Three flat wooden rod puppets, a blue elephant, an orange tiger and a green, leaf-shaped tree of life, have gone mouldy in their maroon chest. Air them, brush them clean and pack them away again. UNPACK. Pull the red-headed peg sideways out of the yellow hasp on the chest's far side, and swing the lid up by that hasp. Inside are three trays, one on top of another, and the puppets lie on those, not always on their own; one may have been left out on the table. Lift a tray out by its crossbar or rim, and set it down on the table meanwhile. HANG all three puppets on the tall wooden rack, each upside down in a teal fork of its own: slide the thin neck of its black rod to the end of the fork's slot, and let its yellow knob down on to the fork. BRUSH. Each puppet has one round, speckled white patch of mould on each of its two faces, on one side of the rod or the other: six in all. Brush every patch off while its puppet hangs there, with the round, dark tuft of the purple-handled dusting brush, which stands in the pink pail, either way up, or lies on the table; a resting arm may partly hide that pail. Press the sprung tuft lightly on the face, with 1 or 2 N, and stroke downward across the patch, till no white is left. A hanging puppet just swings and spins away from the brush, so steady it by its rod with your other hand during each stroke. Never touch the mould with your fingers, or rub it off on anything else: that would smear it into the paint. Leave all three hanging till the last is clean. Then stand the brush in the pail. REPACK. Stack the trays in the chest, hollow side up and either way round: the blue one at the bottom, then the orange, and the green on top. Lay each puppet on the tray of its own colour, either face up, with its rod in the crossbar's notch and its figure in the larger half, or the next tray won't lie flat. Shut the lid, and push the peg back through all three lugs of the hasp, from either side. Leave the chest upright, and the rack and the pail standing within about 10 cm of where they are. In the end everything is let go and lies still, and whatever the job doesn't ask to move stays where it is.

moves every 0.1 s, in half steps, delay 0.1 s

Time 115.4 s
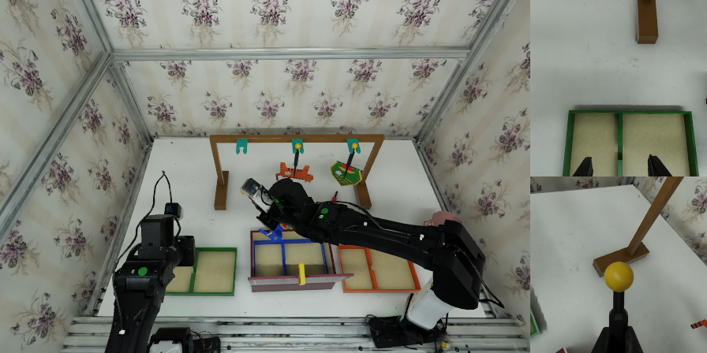C552 R497672367438547563556471578012 L449682337498578562600500504038

R473424558533532559490
R473434552534532557490
R476432547535532560490
R478430541535532560490
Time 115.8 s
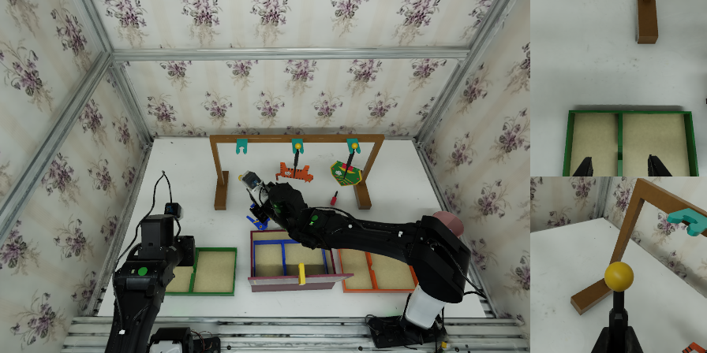C552 R493670375440526576571474565012 L449682337498578562600500504038

R484430537537532562490
R488434530537534562490
R492436525537534562490
R494436525535532562490
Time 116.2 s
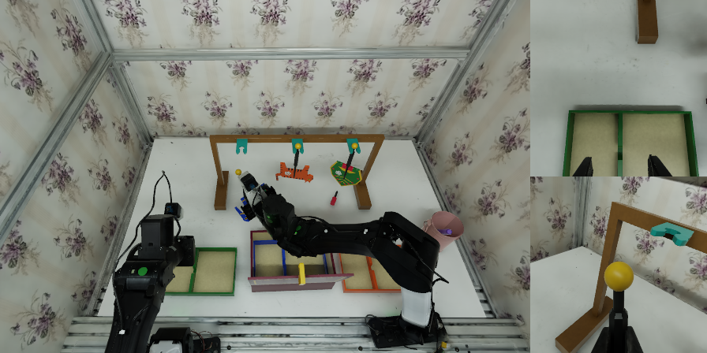C552 R488672380449505586584481551012 L449682337498578562600500504038

R496428530535530560490
R502418526531524554490
R510418522524516543490
R512424516517510533490
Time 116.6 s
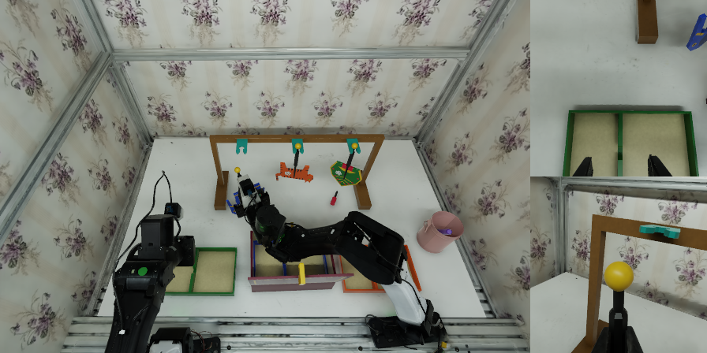C552 R486674384460487591592491539012 L449682337498578562600500504038

R509434518515506526490
R505448518511504518490
R505462523510502514490
R506468527508504513490
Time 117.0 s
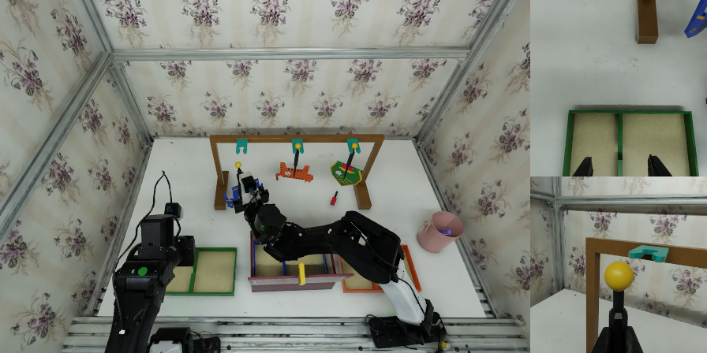C552 R486670386463481591593496537012 L449682337498578562600500504038

R507466525508504513490
R503462516508502513490
R501460509508500513490
R502458507508500513490
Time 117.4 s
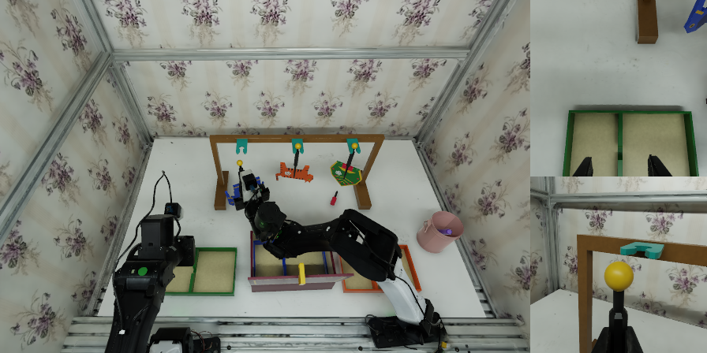C552 R486671388465481592593496535012 L449682337498578562600500504038

R502458507508500513490
R502460507508500513490
R503464505507500511490
R503478503504500506490
R500492500
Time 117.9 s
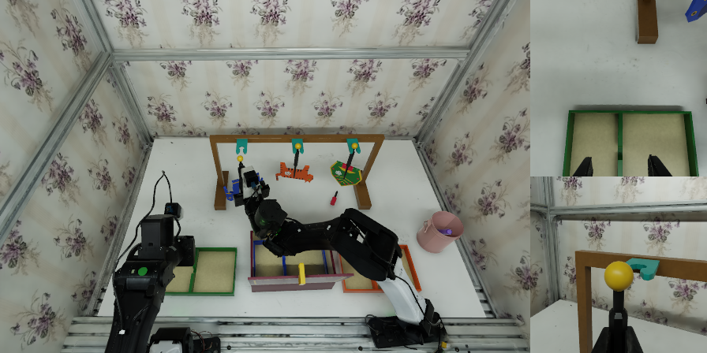C552 R486666389466477591594500535012 L449682337498578562600500504038

hold
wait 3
R500498506
R500496513
R501496517
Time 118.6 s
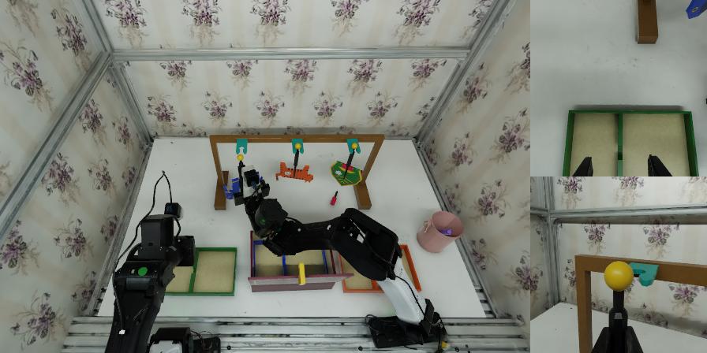C552 R486665389466476591594500535012 L449682337498578562600500504038

R501502521
R501508521
R500512521497500495490
R497518516496498494490
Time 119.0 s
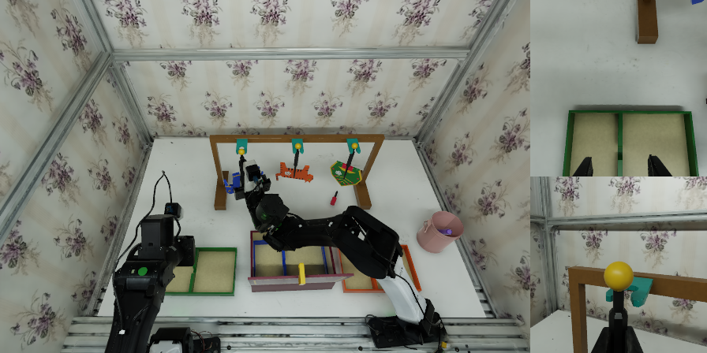C552 R487662392467474591594501535012 L449682337498578562600500504038

R495520509496498494490
R494520504496498494490
R494520504496500494490
R495520503496500494490
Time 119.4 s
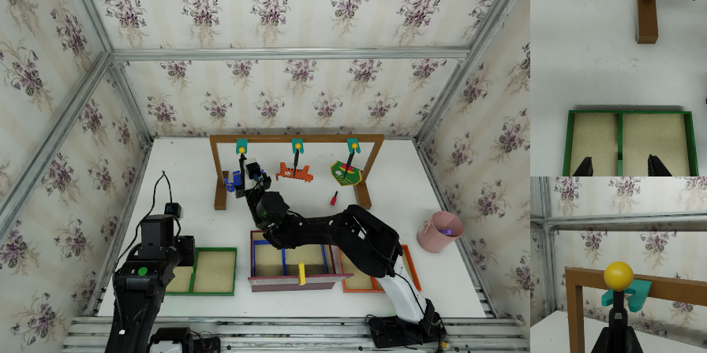C552 R487662393466474590594501535012 L449682337498578562600500504038

R497520503495500496490
R497516503
R499512502
R499508502
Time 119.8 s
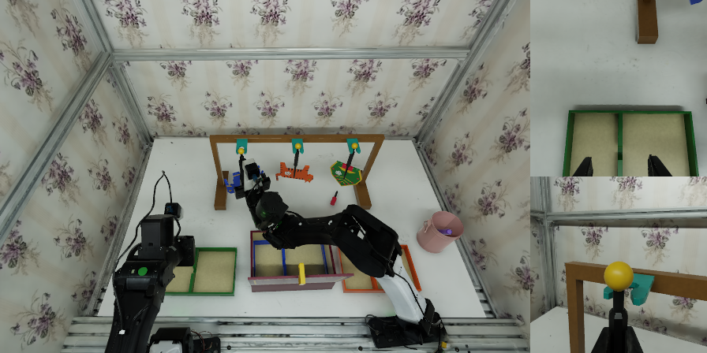C552 R487664394466475591594499535012 L449682337498578562600500504038

hold
hold
hold
hold
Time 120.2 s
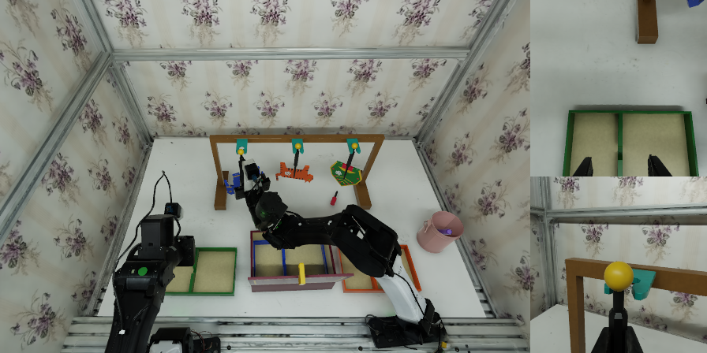C552 R486665394465476591593500536012 L449682337498578562600500504038

hold
R502500507
R500502513
R500502519
R500500521
R498498514
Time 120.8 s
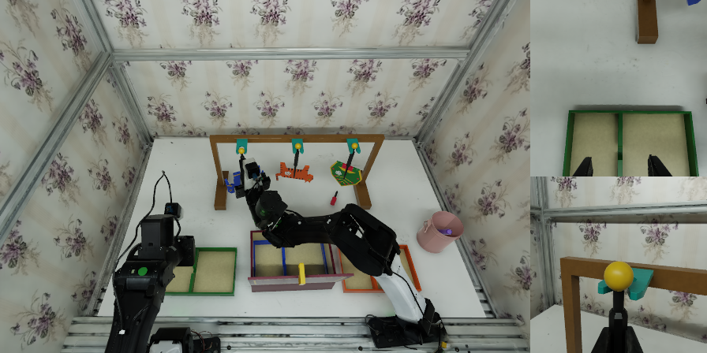C552 R487665396466476591594500535012 L449682337498578562600500504038

R496498513
R498500514
R499500516
R499502516
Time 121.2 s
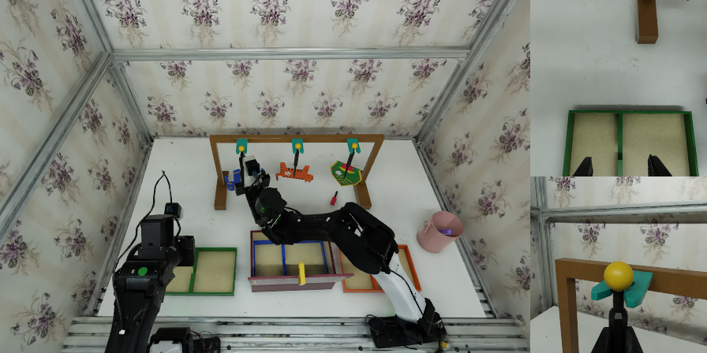C552 R486666398466476591594500535012 L449682337498578562600500504038

R500502515
R499502510
R500502506
hold
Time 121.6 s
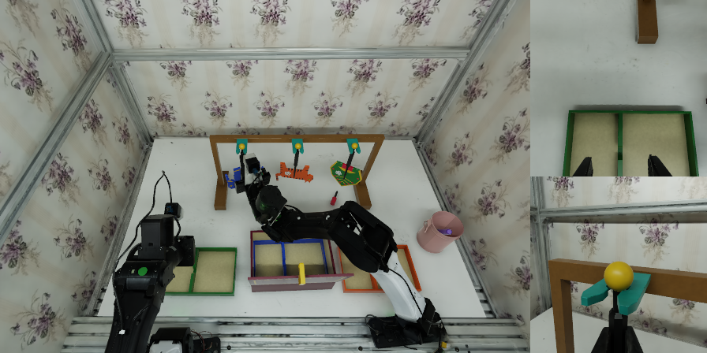C552 R487666400466476591594500535012 L449682337498578562600500504038

hold
hold
R497502501501500498528
R497502501501500498528
R498502499501500498521
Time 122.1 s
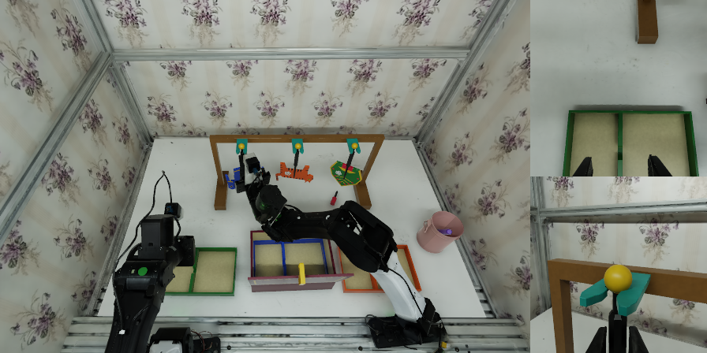C552 R487666400466476591594501535028 L449682337498578562600500504038

hold
R500504500
R500504500
R511504472
R522504444
R523502442
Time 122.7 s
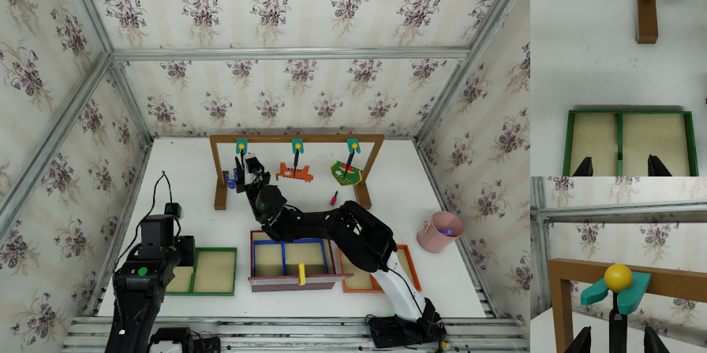C552 R487668400465477591594499535038 L449682337498578562600500504038

R539470437498502506500
R556438432496504513500
R562434438495506515500
R575440457488510517500
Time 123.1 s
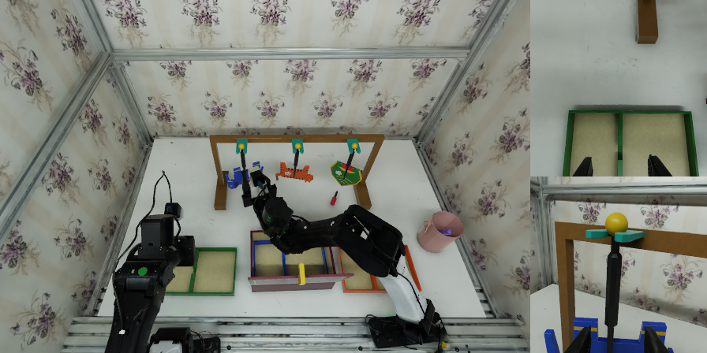C552 R493672392464483592593496535038 L449682337498578562600500504038

R583464472477514514500
R586488481470514507500
R590492483468514507500
R597500487467516506500
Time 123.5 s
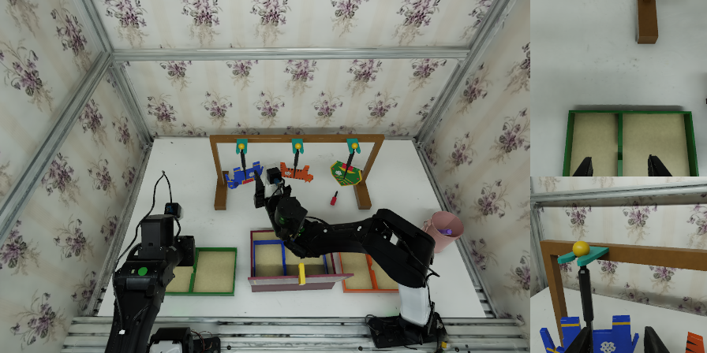C552 R503666387469490594595504532038 L449682337498578562600500504038

R600508488465516503500
R603512487465518505500
R604514483463518503500
R607518482463518503500
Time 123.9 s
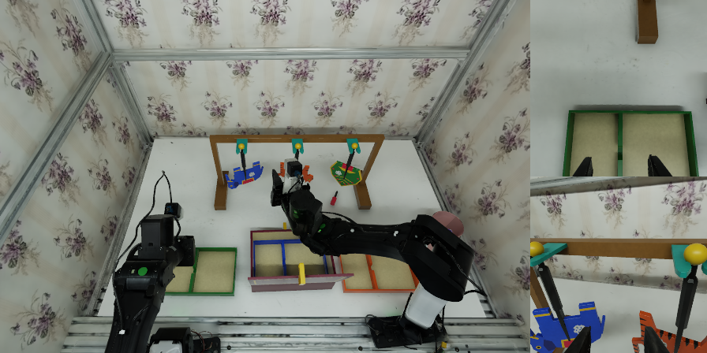C552 R516665386475504597596511524038 L449682337498578562600500504038

R609522481461516502500
R608524478461516502500
R605528475462514500500
R600530469462514500500
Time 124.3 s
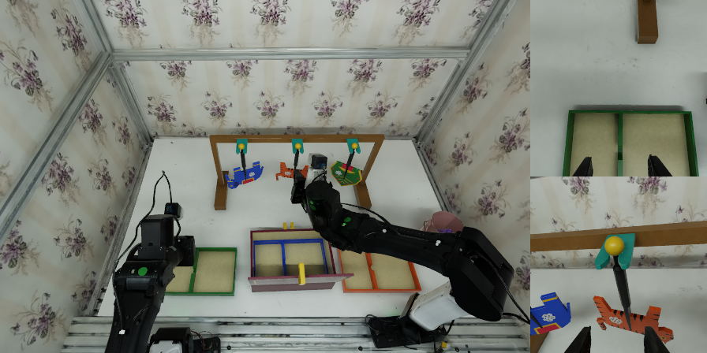C552 R532664385483519597598516514038 L449682337498578562600500504038

R602534466460514500500
R602532466460512500500
R602530464461514502500
R600524463463514503500
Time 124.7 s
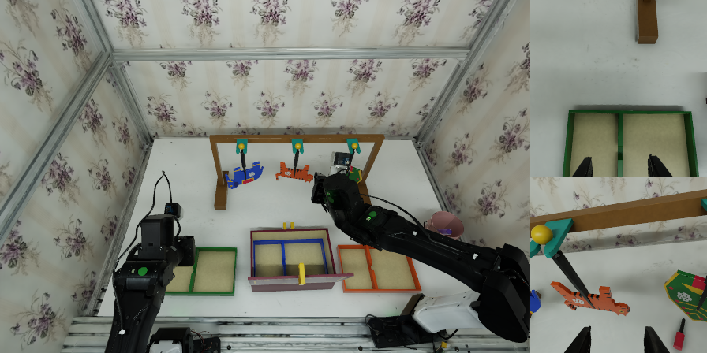C552 R547666382490536593598519503038 L449682337498578562600500504038

R595518461463514503500
R593514459465512503500
R591506458467514506500
R590506456468514507500
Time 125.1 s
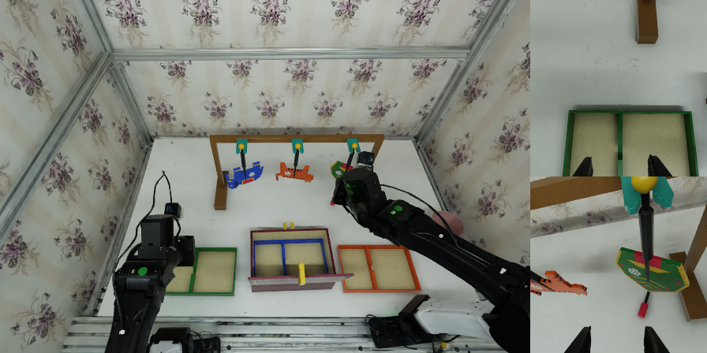C552 R562669379497552586598519491038 L449682337498578562600500504038

R588504455467514506500
R587506452467512504500
R582506453467512504500
R582506449467512504500
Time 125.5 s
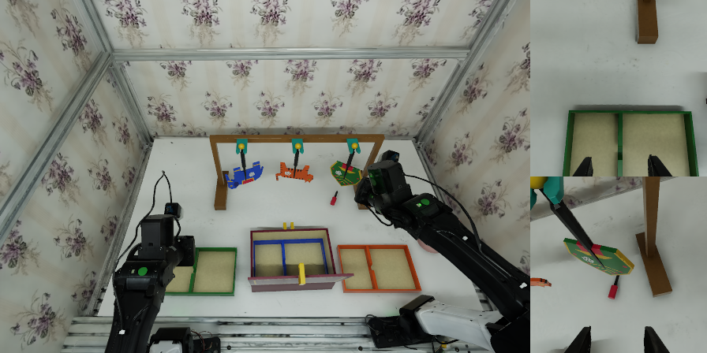C552 R577669375504565576596520479038 L449682337498578562600500504038

R580504446467512504500
R576504447470510503500
R577502445470510503500
R575502442468510502500
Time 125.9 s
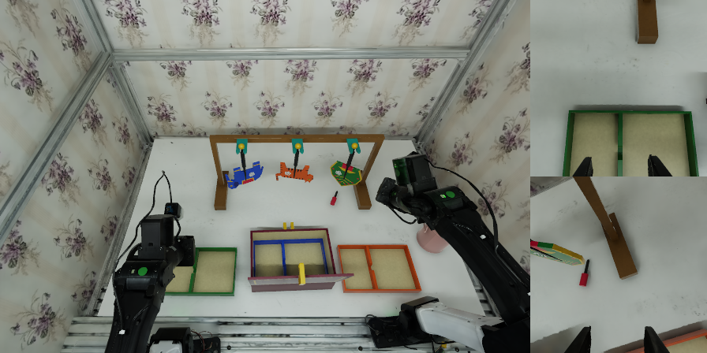C552 R591670370509576564592518466038 L449682337498578562600500504038

R570502445470510503500
R568506444468508502500
R569512442465508503500
R567512444468508502500
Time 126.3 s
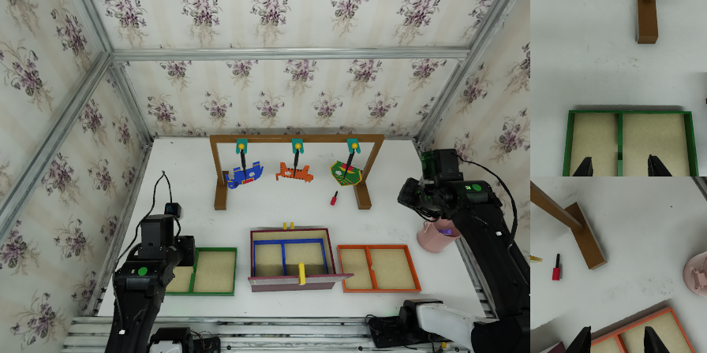C552 R605670365512585551587515454038 L449682337498578562600500504038

R565510443468506502500
R563510442467506504500
R562508444469506505500
R540506454476502503500
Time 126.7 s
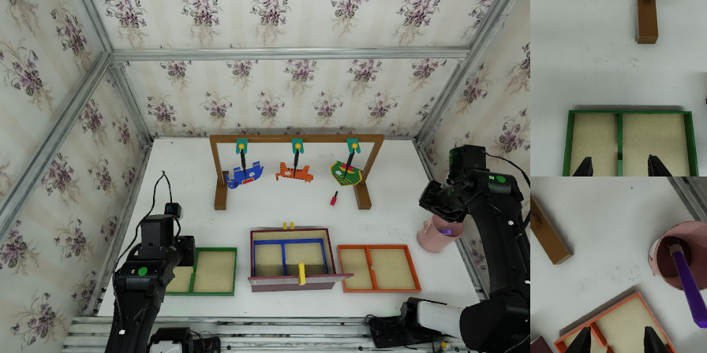C552 R618671359514592537582510444038 L449682337498578562600500504038

R526506458480498502500
R523504461482498503500
R526502464483500501500
R525500468485502501500
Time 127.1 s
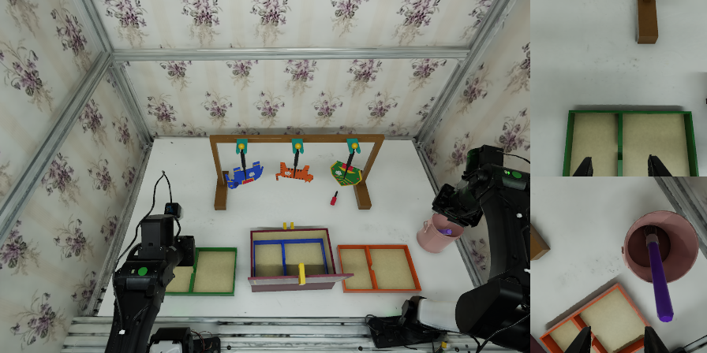C552 R624672355513595527580506440038 L449682337498578562600500504038

R516500471487500500500
R513500473489500501500
R511498474490498499500
R512498476490500499500
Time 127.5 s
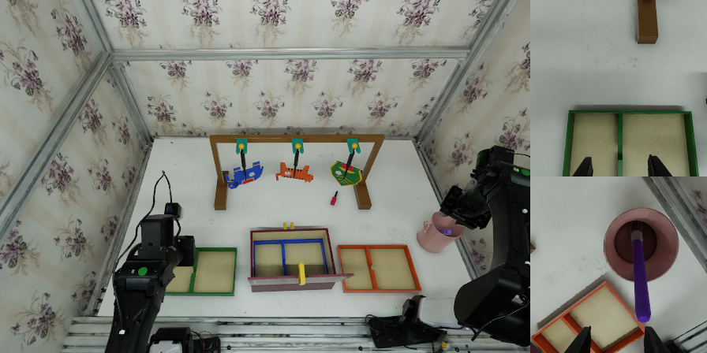C552 R628673353513597522578504438038 L449682337498578562600500504038

R512498476490500499500
R510498476492500499500
R505498478492498499500
R500496481494498500500
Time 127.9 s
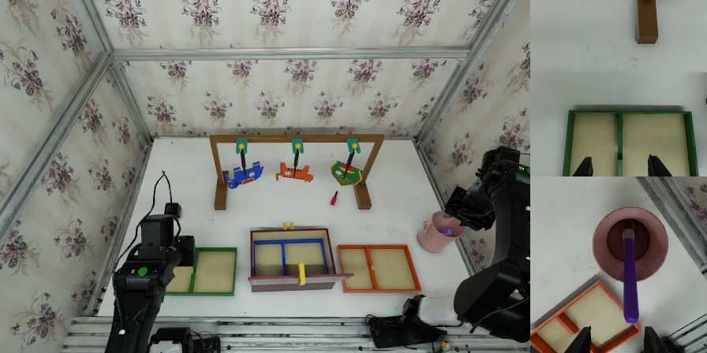C552 R631673351513597519577502437038 L449682337498578562600500504038

R497496484
R497496484
R495496484
R494496486
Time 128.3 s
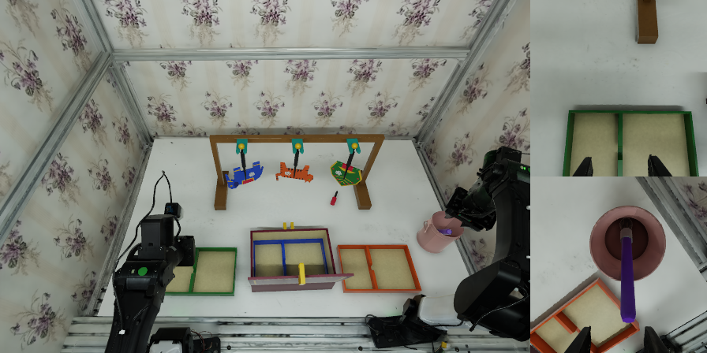C552 R631673351512598518578502437038 L449682337498578562600500504038

R495494488
R497494491
R500494494
R499496496
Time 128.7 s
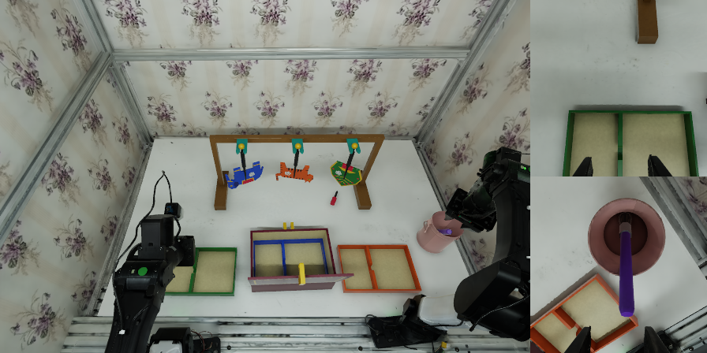C552 R630673350511598516578501437038 L449682337498578562600500504038

R501496498
hold
hold
hold
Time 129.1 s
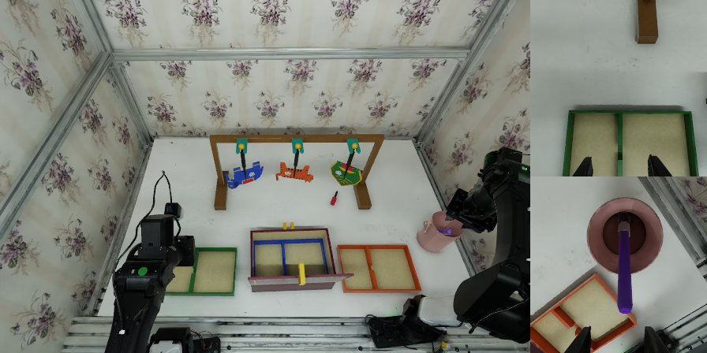C552 R631673349512598517578501437038 L449682337498578562600500504038

hold
R510526507489500507500
R519548512479498512500
R517548512479498512500
R513554511481498513500
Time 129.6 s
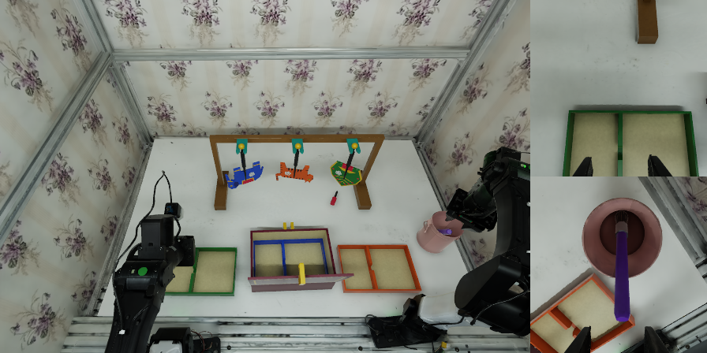C552 R632676350510599511578499438038 L449682337498578562600500504038

R510546507486498510500
R508546507489500509500
R506550508491500508500
R501548504496500507500
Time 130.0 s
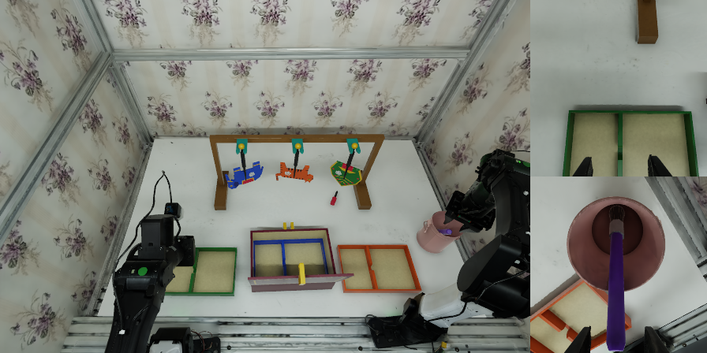C552 R634682351507600504578497438038 L449682337498578562600500504038

R499546502496500505500
R499536502496500505500
R499532502
R499534502
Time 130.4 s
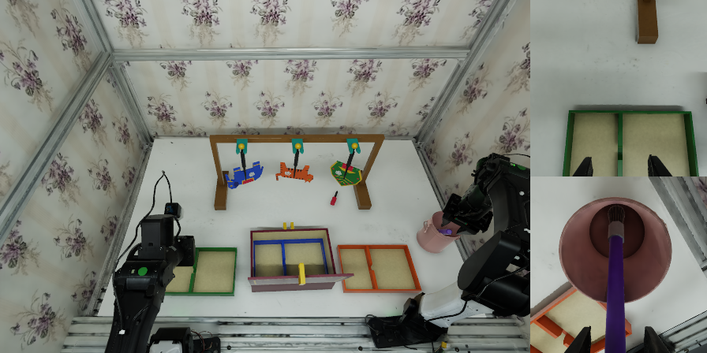C552 R635685352506600504579497438038 L449682337498578562600500504038

R498540499496500505500
R496540499496500505500
R498536499496500505500
R498530499496500505500
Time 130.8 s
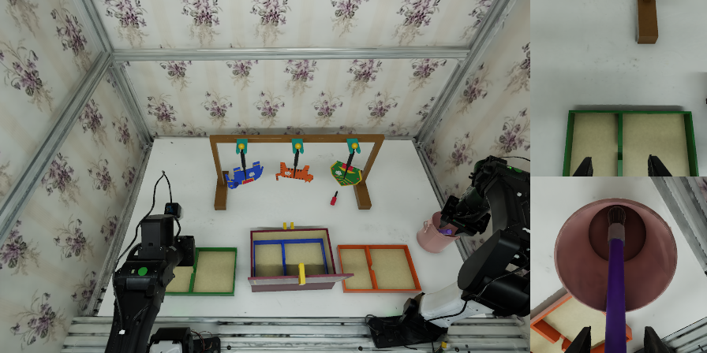C552 R635688352506600503579497439038 L449682337498578562600500504038

R498524499498500506500
R497522497496502505500
R497522497496502507500
R495520496496502507500
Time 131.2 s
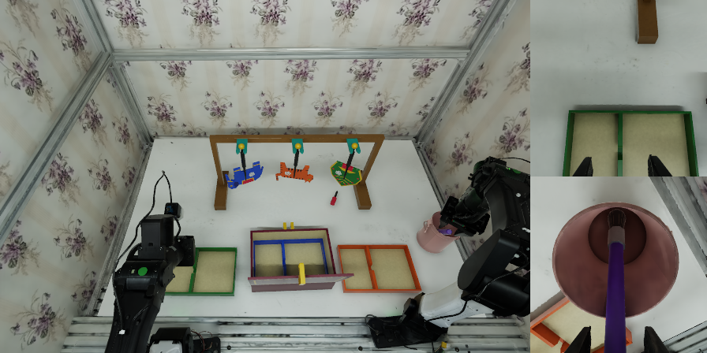C552 R635689352507600504579497439038 L449682337498578562600500504038

R495520496496502507500
R495518496496500505500
R497512497
R498504499
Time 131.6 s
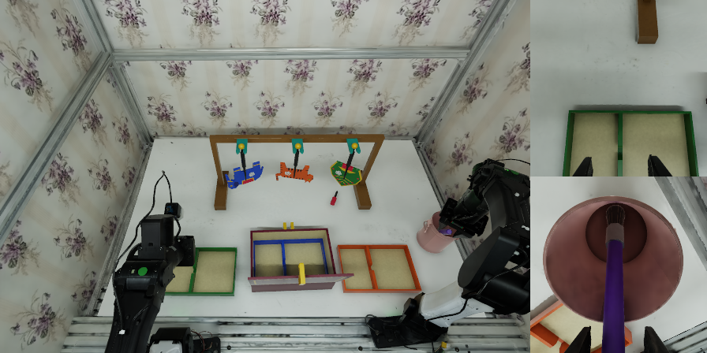C552 R635691352505600502579497438038 L449682337498578562600500504038

hold
hold
hold
R500500500500500500462 L517492525510498501508
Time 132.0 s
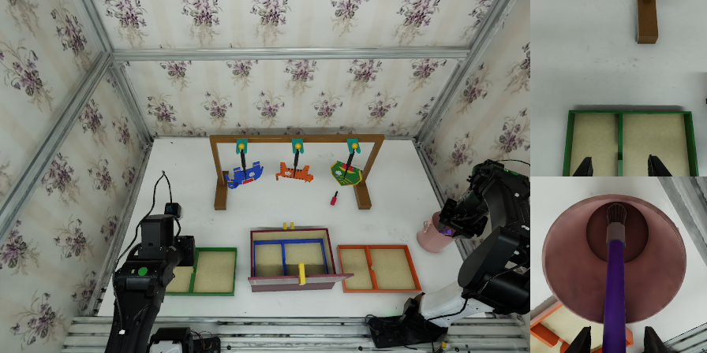C552 R635691352504600502579498438038 L449682337498578562600500504038

R500500500500500500462 L534484551520494504508
R500500500500500500484 L546478572528490505500
R500500500498500499487 L525484560524486504500
R495482490503500497487 L518482562527478502500
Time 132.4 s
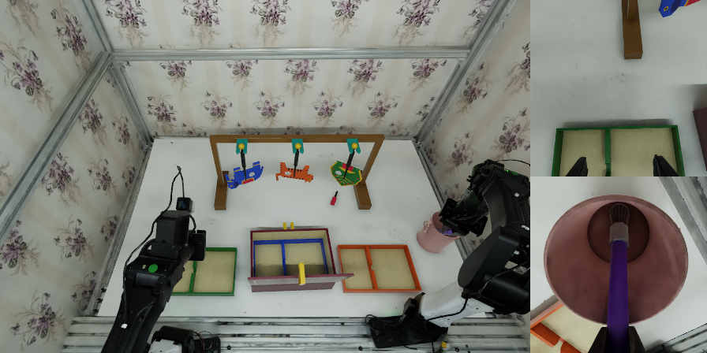C552 R634691352504600502579498438015 L457680343499573568600502500046

R487464481508500494487 L523478566530476504500
R483446475511500491490 L539472576536478505500
R484450478511500493490 L525478559530480504500
R481448473513502492490 L519474559532476504500
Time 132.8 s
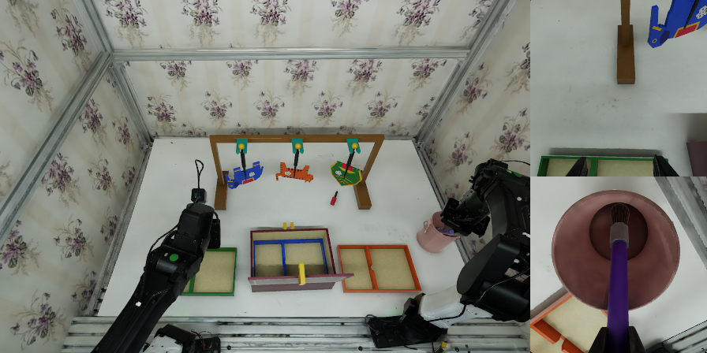C552 R634688350506600507579499438015 L463679352493566575600504505046

R478448470516502490490 L526468563537476503500
R476440465521502486490 L538468571539476504500
R472434462524500485490 L548466574541476505500
R472436462524500485490 L545456575544474501500
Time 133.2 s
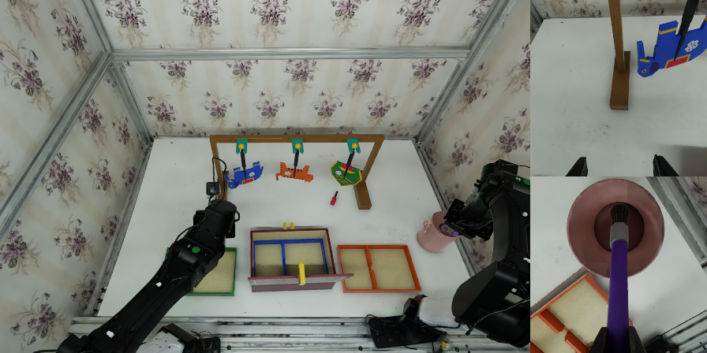C552 R631680346511598516579501438015 L470679360486556582599507512046

R476442465521502486490 L545444575546474500500
R470450469521498488490 L546438574549474499500
R464456476523492488490 L548436572551474500500
R460460481524490491490 L548442566549474499500
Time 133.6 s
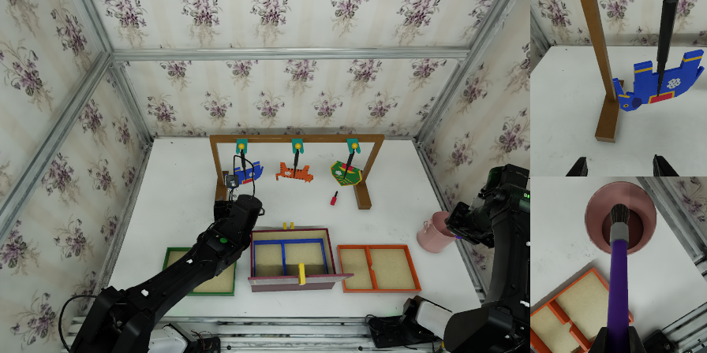C552 R627671341517594528580503440015 L480676371478541589598509520046

R457474490523484493490 L551442565547474498500
R455484502522478497490 L551442563546474500500
R455494511521474499490 L552442559544474500500
R446494523527468500490 L530454537532480500500
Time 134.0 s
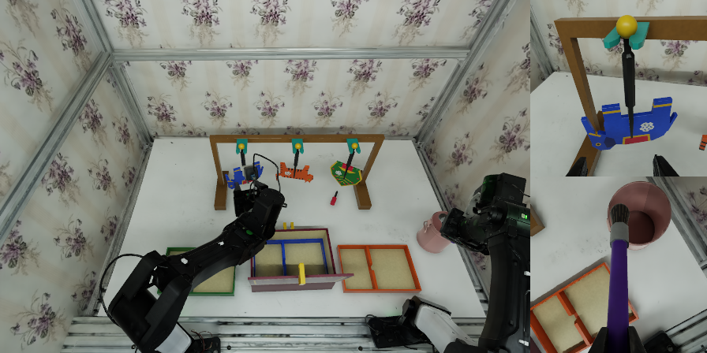C552 R620668338517591538585506448015 L490672382470523593595505530046

R438492530534462500490 L507464517521484499500
R430492536537456502490 L493472502513488498500
R431492539539454502490 L494480500509492499500
R430492542539452502490 L497486501504494501500
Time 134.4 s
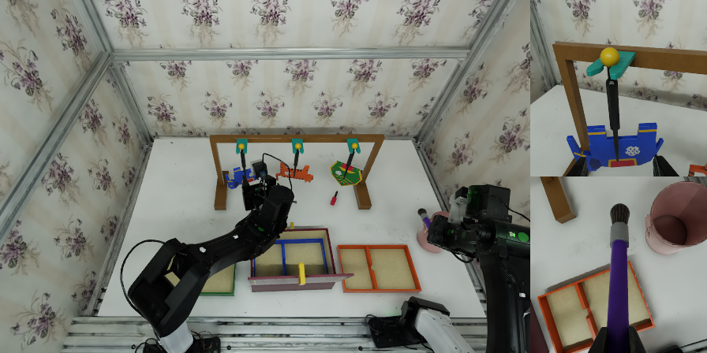C552 R610670339507586550593512466015 L493669385465514593594501535046

R428492546539452502490 L497490503
R425490549541450503490 L499494502
R425486549545452504490
R425484551544452506490 L500506500
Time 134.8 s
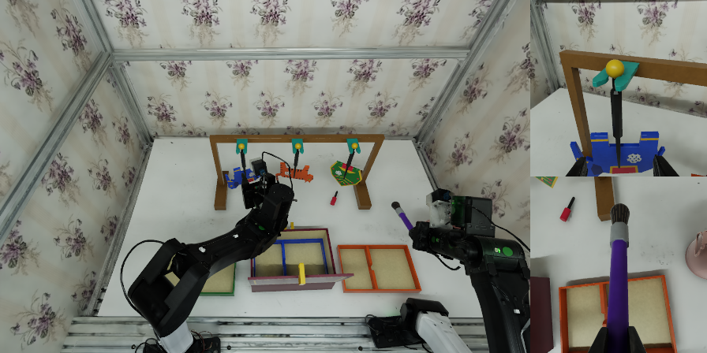C552 R600674342492580559598516491015 L492666385463512592593500537046

R422480553546452507490 L501506503
R417478555546450507490 L501506503
R413474556548450507490
R408472557550450508490
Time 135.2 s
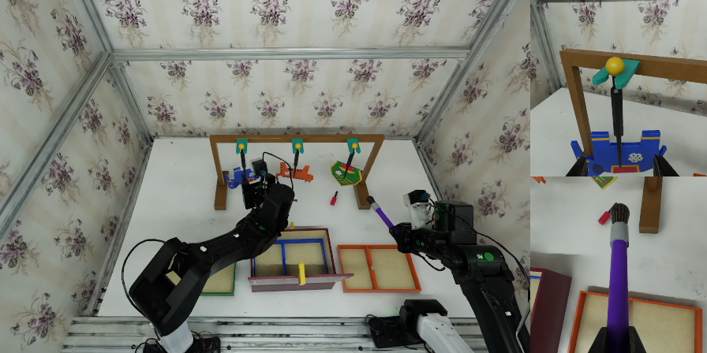C552 R589679347475572565597518516015 L492667385462512592593501538046

R406472558552452508490
R430466547544464508490
R428464546543468510490
R421464548545466510490
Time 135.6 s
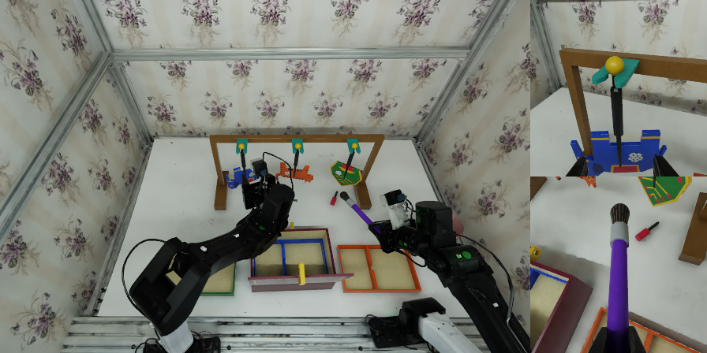C552 R578682352460563566591517539015 L492667385462512592593501538046

R423468542539468508490
R419470543539468508490
R415464548545470510490
R414462544545470510490
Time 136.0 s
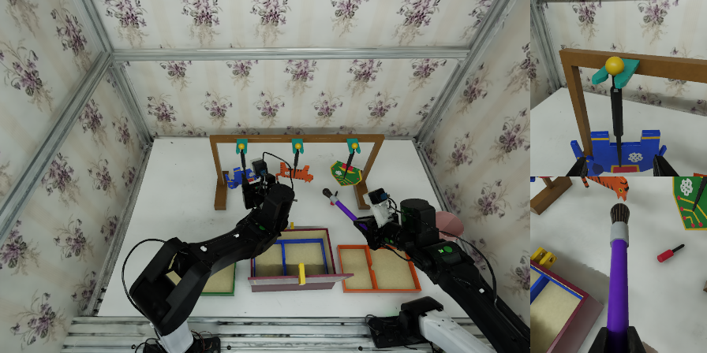C552 R568685356449557565583513554015 L492667385462512592593501538046

R413462548547472511490
R411456555551474512490
R413454556553474513490
R433446546546482513490
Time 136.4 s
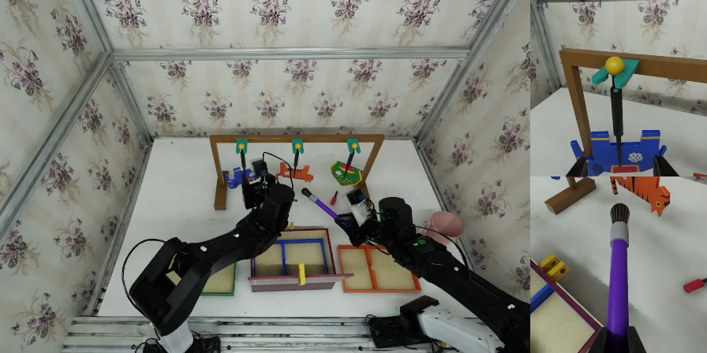C552 R556690362440552561574508566015 L492667385462512592593501538046

R444440543544486514490
R447440540542488514490
R450450538538488512490
R454452533534490511490
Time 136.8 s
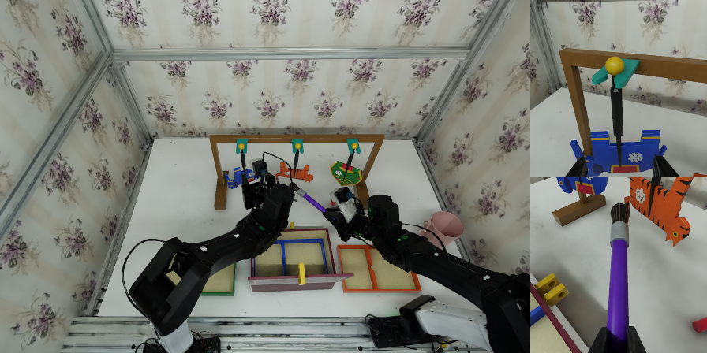C552 R549691367435544562569501572015 L492667385462512592593501538046

R460446531534492511490
R464444526532492512490
R467444525530494512490
R467444523528494511490
